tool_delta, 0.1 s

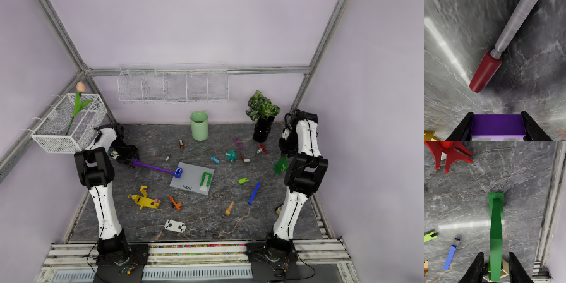R 366 738 515, 0 100 -1, 100 0 -9, 31. L -426 846 542, 24 97 -8, 25 2 97, 50. Camera 878, 0 77 63, 100 0 0

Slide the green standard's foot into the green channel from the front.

R507500521500504500499 L502499499499500499489
